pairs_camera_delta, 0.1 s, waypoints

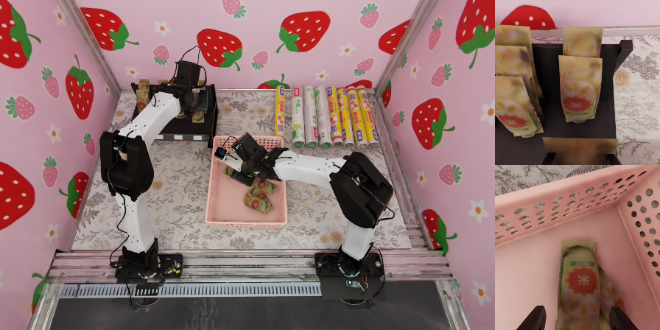R -28 16 937, -38 7 92, 41 -88 24, 53. L -183 -226 970, 0 -17 99, 100 3 1, 32. Camera 889, -1 -51 -86

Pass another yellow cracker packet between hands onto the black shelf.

R: position x=+2 y=+0 z=+6 rotation rx=-0.5 ry=-0.4 rz=+0.8 grip=-1 | L: position x=-1 y=-11 z=+7 rotation rx=+2.2 ry=+0.5 rz=+0.6 grip=-2
